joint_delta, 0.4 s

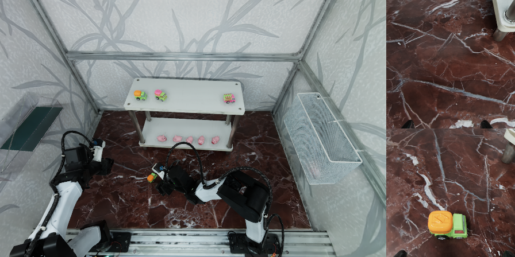R joints 57 107 46 32 -2 -1, 256 103 63, 44 75 -49, 86 -51 0, 75. L joints 16 60 39 -27 14 15, 298 342 139, 69 -6 -72, -9 -100 0, 52. Camera -110 -52 894, 62 0 -78, 1 -100 0

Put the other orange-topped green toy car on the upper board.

R499556544516486494501 L500500499500500500501
